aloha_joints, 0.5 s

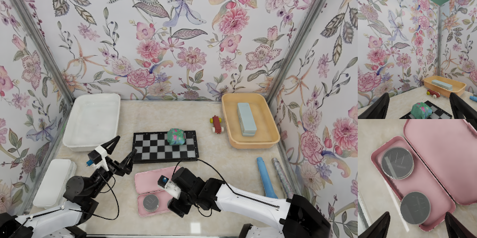R joints 56 74 41 -27 -4 -7, 157 -45 79, 22 45 -86, 90 -43 1, 76. L joints -27 64 9 77 10 -5, 268 131 277, 73 -57 36, -62 -79 1, 83. Camera -128 -48 898, 64 -1 -77, 0 -100 1
[-0.478, 1.125, 0.158, 1.350, 0.170, -0.087, 0.89, 0.985, 1.285, 0.711, -0.473, -0.062, -0.127, 0.81]

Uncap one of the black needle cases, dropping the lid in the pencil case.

[-0.478, 1.125, 0.153, 1.354, 0.171, -0.087, 0.88, 0.996, 1.302, 0.704, -0.470, -0.062, -0.116, 0.81]
